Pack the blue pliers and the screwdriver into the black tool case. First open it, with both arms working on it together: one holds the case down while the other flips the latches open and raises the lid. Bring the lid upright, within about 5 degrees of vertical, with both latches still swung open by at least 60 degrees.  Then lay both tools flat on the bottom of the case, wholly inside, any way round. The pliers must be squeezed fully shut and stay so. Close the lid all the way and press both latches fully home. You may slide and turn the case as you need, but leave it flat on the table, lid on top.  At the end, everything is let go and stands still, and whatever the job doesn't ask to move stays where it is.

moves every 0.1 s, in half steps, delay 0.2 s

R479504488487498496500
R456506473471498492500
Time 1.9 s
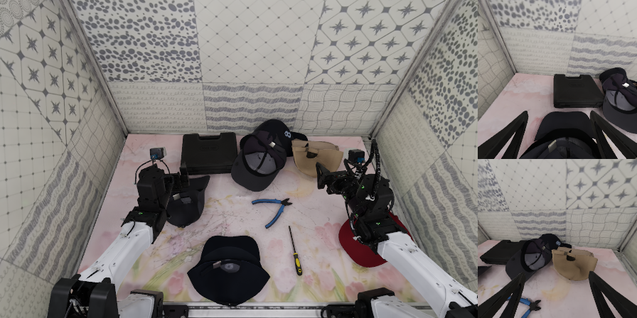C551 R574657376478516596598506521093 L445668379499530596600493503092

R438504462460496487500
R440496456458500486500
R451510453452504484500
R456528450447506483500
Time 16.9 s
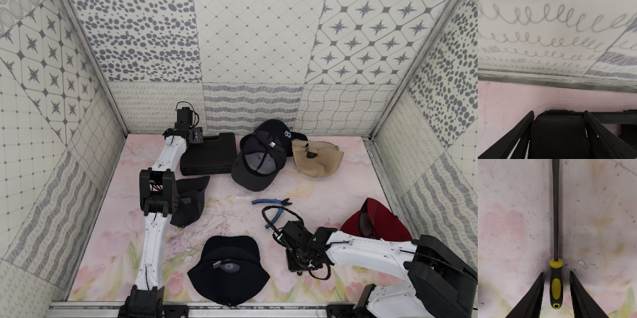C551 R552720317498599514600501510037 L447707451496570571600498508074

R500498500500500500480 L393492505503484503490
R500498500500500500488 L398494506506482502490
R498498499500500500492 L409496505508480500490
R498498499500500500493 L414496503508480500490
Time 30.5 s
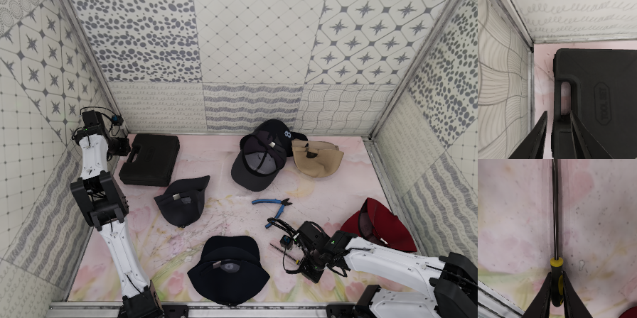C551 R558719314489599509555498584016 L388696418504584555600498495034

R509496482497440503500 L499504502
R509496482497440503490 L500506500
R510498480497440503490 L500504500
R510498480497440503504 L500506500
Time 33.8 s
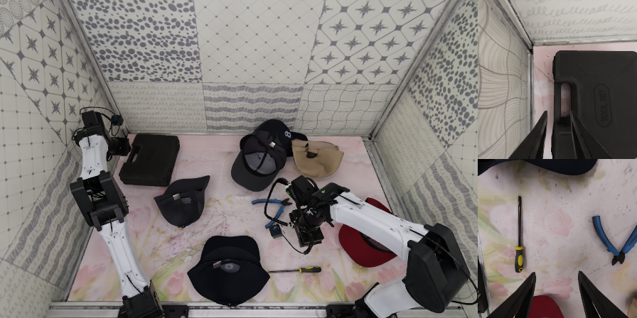C551 R551701334490599499477498597062 L388697419505583556600498494034

R475480566494480498506
R478480564494480498511
R478480564494480498510
R484482558495482496505
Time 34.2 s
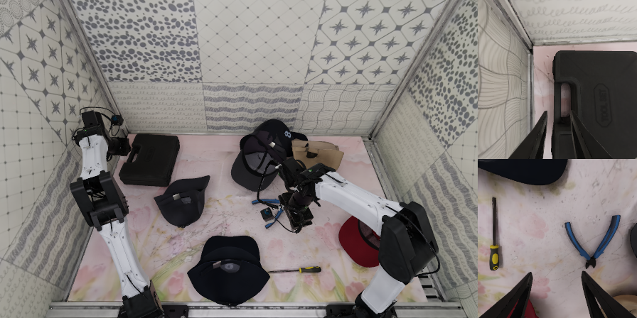C551 R544699349490599500467497594074 L388697419505583556600498494034

R494486536493486496500
R497488524493486496511
R501488519491488495511
R502488523493490496505
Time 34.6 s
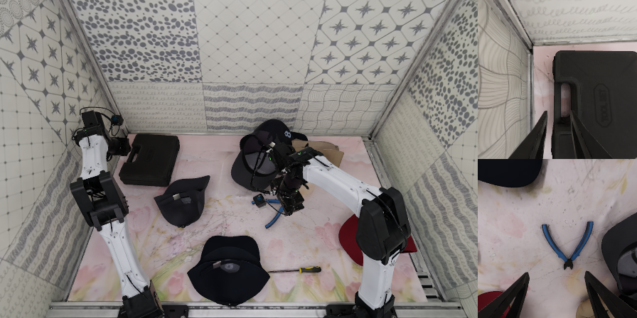C551 R538697361490599500460496592084 L388697419505583556600498494034

R503490520493492496500
R507492512493494496500
R509492507493494496500
R509492505493494496500
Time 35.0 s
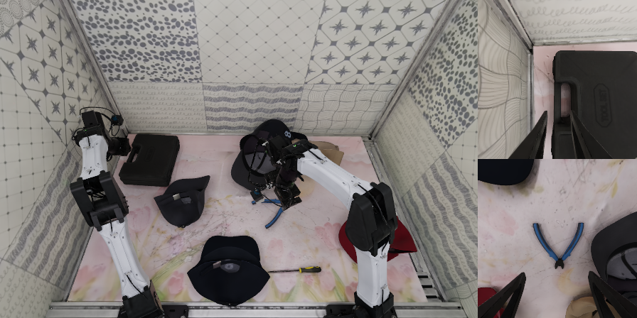C551 R536696366491600499456496590092 L388697419505583556600498494034

R509494505493496496500
R509494507492496498500
R509494507492496498500
R510496501492498498500
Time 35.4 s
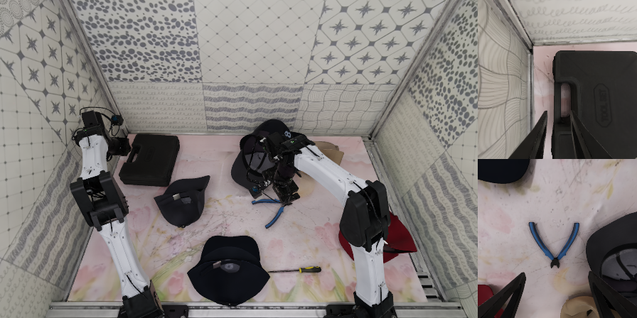C551 R535695369491600499454497589092 L388697419505583556600498494034

R512496495492498498500
R513496489492498498500
R513496491494498498500
R513496491
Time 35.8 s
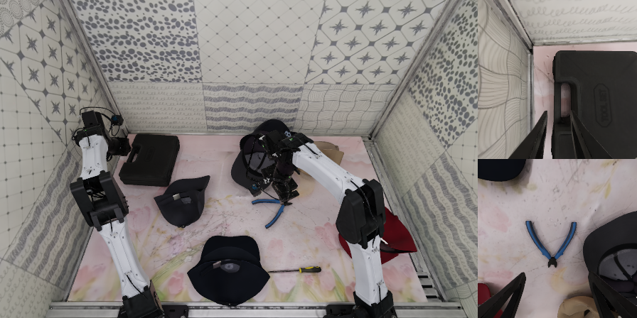C551 R534695371492600498453498588092 L388697419505583556600498494034

R510496493
R510496493
R510496493
R510496493
R510496493
R510496493
R507496496
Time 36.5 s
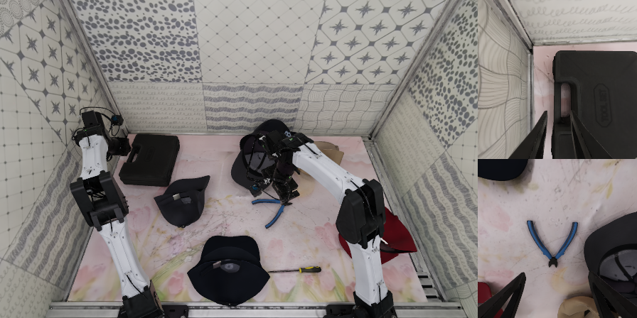C551 R535695370492600498452498588092 L388697419505583556600498494034

R503496497
R501496498
R499496498
R499496498
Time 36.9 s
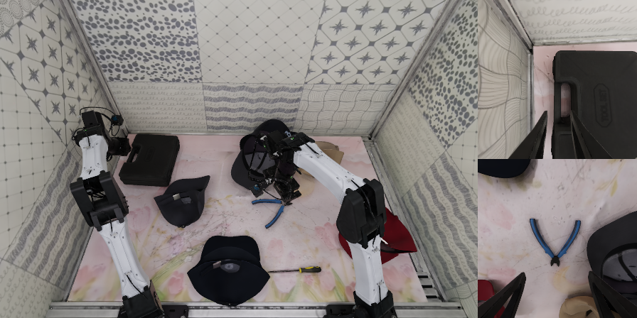C551 R536695370493600496452500588092 L388697419505583556600498494034

R499496498
R499496498
R499496498
R499496498
R499496498
R499496498
R499496498
R498496499
R498496499
R498496499 L497514503498502499500
R498496499 L495542511494504500500
R498496499 L492554514491506502500
R498496499 L495540511494504500500
R498496499 L500514500496504501500
R498496499 L501486498
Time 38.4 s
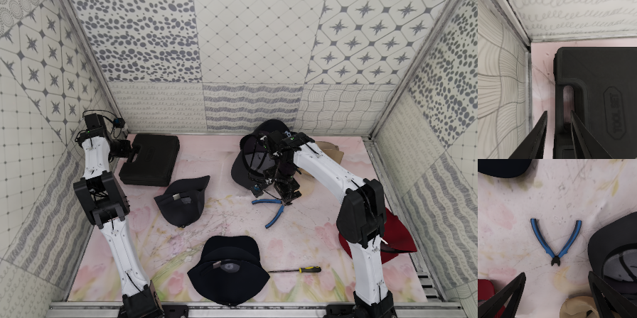C551 R536695369493600496452501588092 L387704421506584554600497493034

R498496499 L498476499
L500476500
L500478500
L500478500
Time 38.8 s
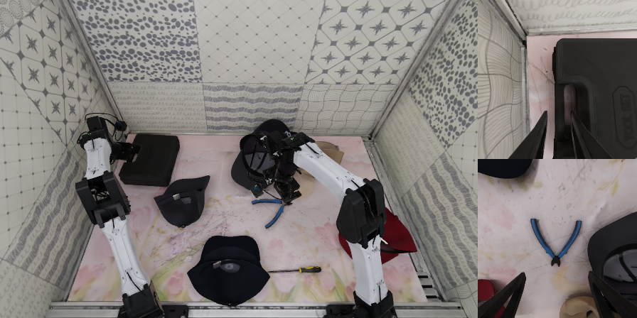C551 R536695369493600496452501588092 L387707420507585552600497493034

L500478500
L500478500
L500478500
L500478500
L500478500
L500480500
L500484500
L501486498
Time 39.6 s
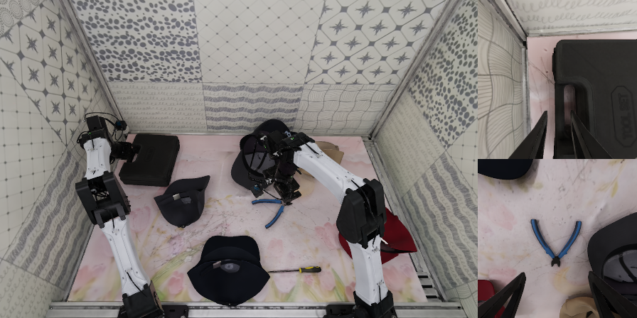C551 R536695369493600495452501588092 L387706421507585552600497492034

L501486498
L500486500
L500486500
L500486500
L500486500
L500486500
L500486500
L500486500
L500486500
L498486499
L500486500
L500486500
L500486500
R500530500 L499498504
R502560501 L500508506
R502590501 L502518509
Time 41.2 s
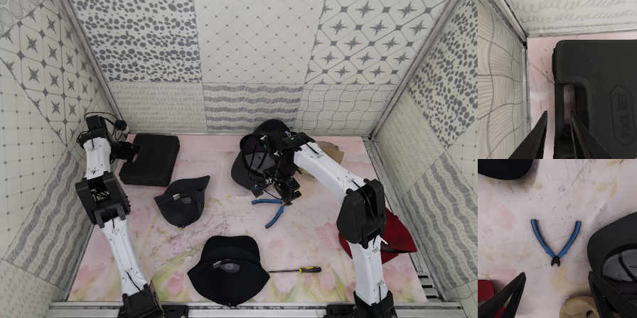C551 R536695369493600496452500588092 L387706420507585552600497492034

R501578504 L501518511
R495576511 L504530509
R494572515 L504538507
R496580507 L505544505
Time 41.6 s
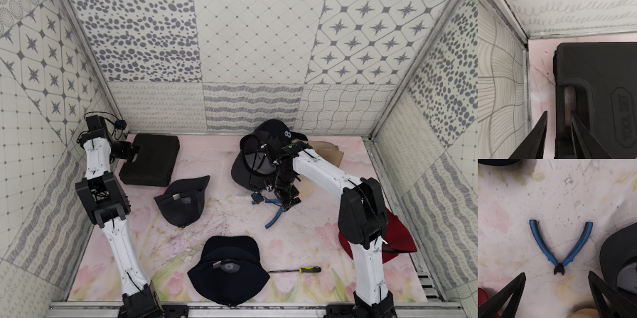C551 R537703368494600494452502588092 L387705421506585553600498492034

R498568506 L505540504
R496564505 L505536505
R497564503 L503534505
R501568498 L503534505
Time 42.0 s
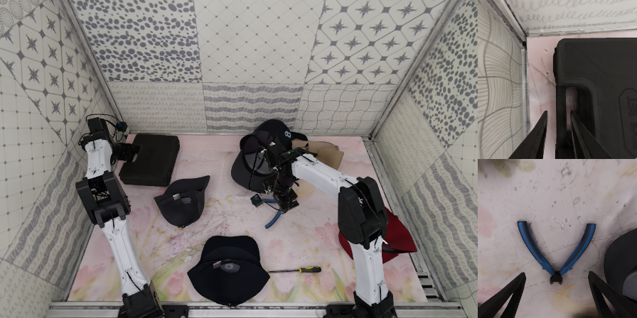C551 R537710369492600497452498588092 L387708422506584553600498492034

R504570495493500496500 L504536501
R504566493493500496500 L506532502
R504558493493500496500 L506534502
R505550491491500495500 L505534504
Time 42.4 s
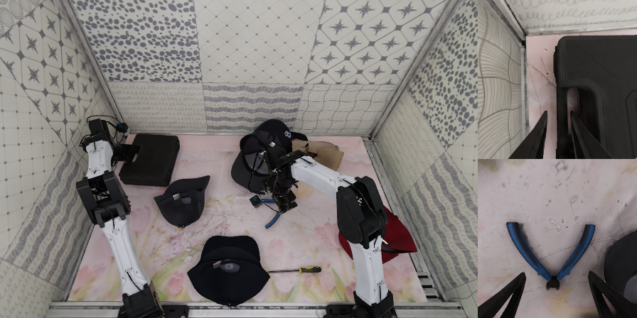C551 R536713370491600499452496588092 L387710422506584553600498492034

R505546491491500495500 L503538503
R505546491491500495500 L503536503
R505544491491500495500 L503532503
R505544491491500495500 L504530499
